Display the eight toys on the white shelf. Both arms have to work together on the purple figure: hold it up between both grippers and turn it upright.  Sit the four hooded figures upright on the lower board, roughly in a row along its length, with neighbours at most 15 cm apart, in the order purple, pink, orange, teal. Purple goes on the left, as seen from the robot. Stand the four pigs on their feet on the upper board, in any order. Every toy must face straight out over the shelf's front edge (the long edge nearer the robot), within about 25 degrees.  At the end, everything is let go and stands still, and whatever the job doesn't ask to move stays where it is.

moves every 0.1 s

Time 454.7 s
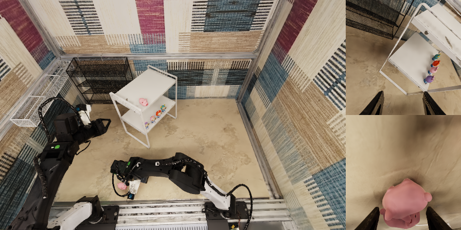C551 R455720323496595530403489520064 L422649359530548583588453495053

R503507503499501500488
R502505502499501500488
R500503501499500501488
R500503499499500501488
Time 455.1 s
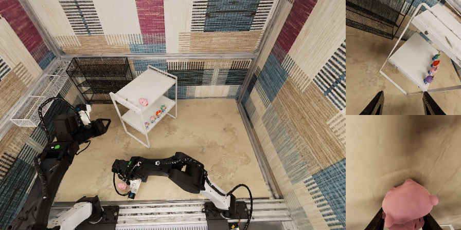C551 R456721324496595530403489521047 L422649359530548583588453495053

R500502499499500500488
R501501499499500500488
R501501499499500500494
R500501499499500500494
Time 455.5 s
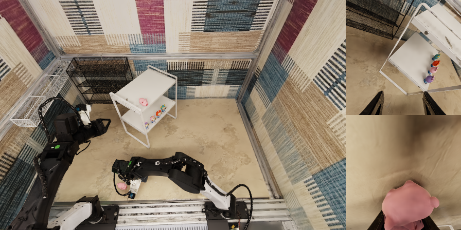C551 R456721324496595530403489521044 L422649359530548583588453495053

R501501499499500500494
R501501499499500500504
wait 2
R501489500500502500500
R501479500501503501500
R501475504502508504500
R501472508503512506500
R501472514505517509500
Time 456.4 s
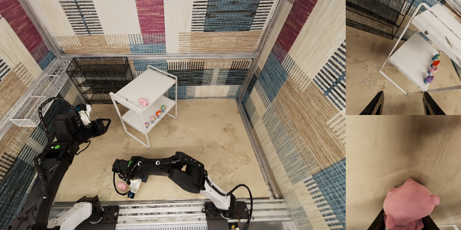C551 R457721324497596529404488527044 L422649359530548583588453495053

R500471520507521512500
R500472524509524515500
R498474527511525517500
R496475528513526519500
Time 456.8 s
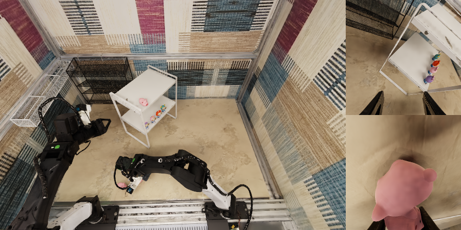C551 R459720328496594533413481545044 L422649359530548583588453495053

R494475529513526521500
R494473528514526522500
R495474529513527522500
R496474529513527522500
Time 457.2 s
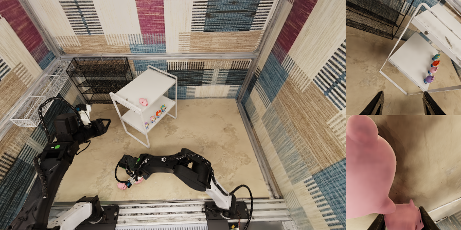C551 R461720333491591541429465561044 L422649359530548583588453495053

R496474528513527523500
R498473527513526523500
R498472526513526524500
R499472525513526524500
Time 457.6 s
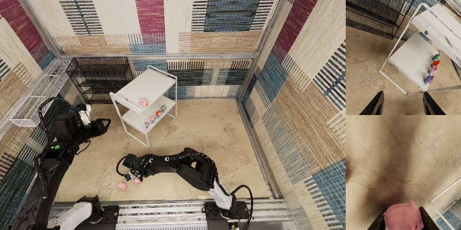C551 R463719338488586550450451572044 L422649359530548583588453495053

R499470524513526525500
R501470524513526526500
R502469524513526526500
R503468524513526527500
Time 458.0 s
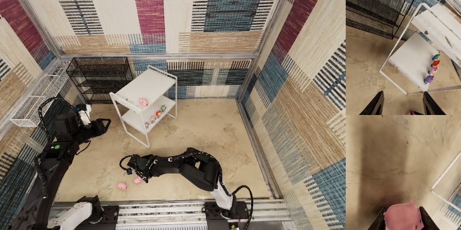C551 R466719341486580558475441577044 L422649359530548583588453495053

R502467525513526527500
R504467524513526528500
R504467525513526529500
R506467525513526529500
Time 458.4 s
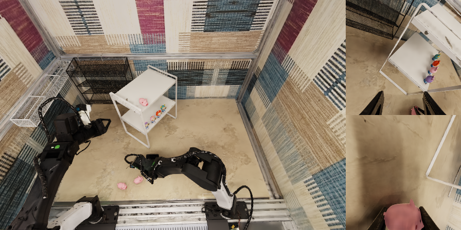C551 R471718345486574565502434575044 L422649359530548583588453495053

R507468525513526529500
R507468525513525528500
R507469523513522527500
R505469521512520524500
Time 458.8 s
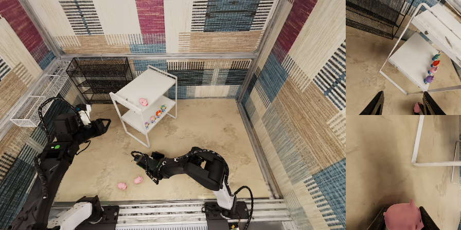C551 R476718349487568572528433569044 L422649359530548583588453495053

R500469518511515520500
R498470517510513517500
R498470516510512517500
R500470516510512517500
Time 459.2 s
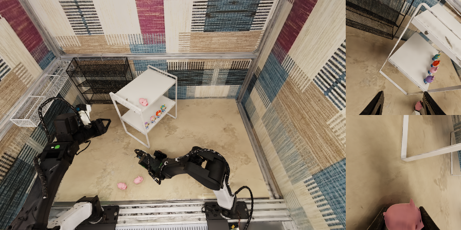C551 R478718351488566575540434564044 L422649359530548583588453495053

R501470516510513517500
R501471516510513517500
R499471515510511515500
R497471513510509513500
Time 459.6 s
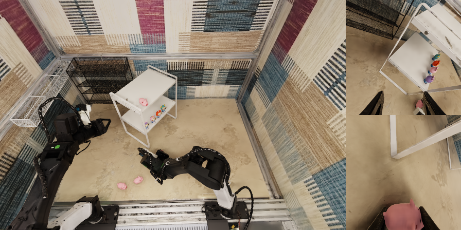C551 R480718352488563577548436560044 L422649359530548583588453495053

R495471512509507511500
R495471511509506510500
R495471511508506509500
R494471511508505509500
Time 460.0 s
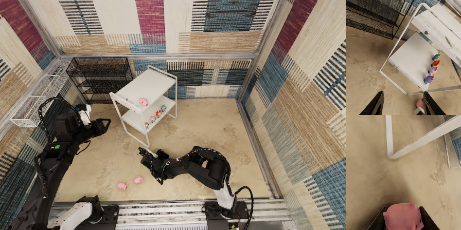C551 R480717353489562578551436558044 L422649359530548583588453495053

R494473510508505508500
R494478508506503507500
R495486505504502504500
R496493503
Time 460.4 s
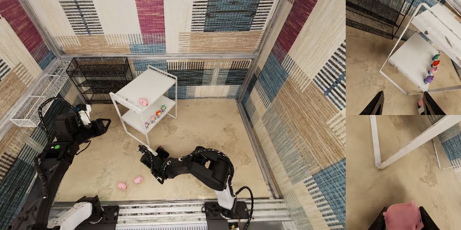C551 R479711355488556582557436552044 L422649359530548583588453495053

R496497502
R497498501
R498500500
R499502499
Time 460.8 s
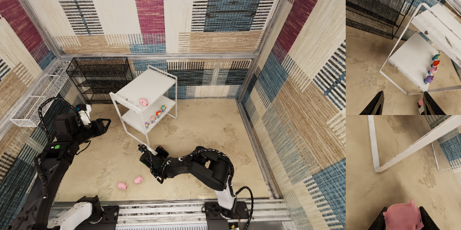C551 R478710355488555582558437551044 L422649359530548583588453495053

R499502499
R499502499
R500502499
R500502499
R500502499
R500502499
R500502499
R500502500
R507503504501505506500
R514504509502511512500
R520504512503515517500
R526506514504518519500
